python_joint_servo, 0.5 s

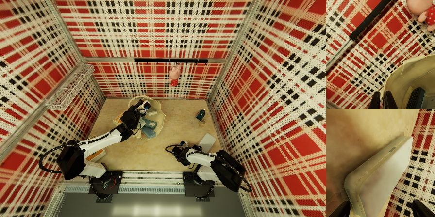R joints 48 72 19 -51 57 15, 169 -327 55, 53 -66 -54, 35 -41 84, 71. L joints -40 83 53 35 -34 48, 397 87 338, 99 -14 7, -5 -71 -71, 5. Camera -121 -65 895, 64 0 -77, 1 -100 1
right.servo_j([0.841, 1.249, 0.337, -0.884, 0.988, 0.268])
right.gripper.move(0.071)
left.servo_j([-0.705, 1.443, 0.927, 0.615, -0.585, 0.843])
left.gripper.move(0.005)

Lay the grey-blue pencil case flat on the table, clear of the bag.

right.servo_j([0.862, 1.236, 0.399, -0.899, 0.926, 0.346])
left.servo_j([-0.714, 1.446, 0.921, 0.600, -0.568, 0.836])
left.gripper.move(0.000)
